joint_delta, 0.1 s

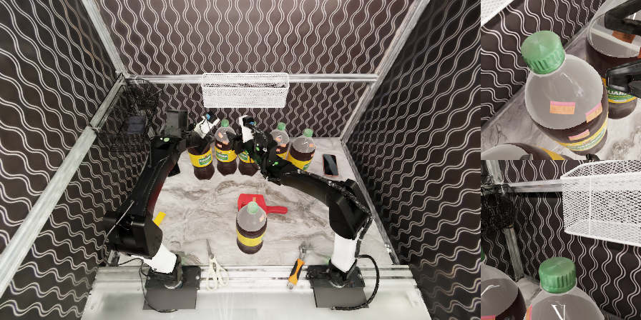R joints 42 109 86 24 5 5, 462 77 333, 81 59 0, 58 -81 -10, 56. L joints -9 90 93 -38 23 32, 440 171 327, 68 -49 -55, -69 -68 -25, 34. Camera -124 57 884, 62 -1 -78, -1 -100 0

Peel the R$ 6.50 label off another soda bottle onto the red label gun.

R500500498503500500501 L500500500500500500499
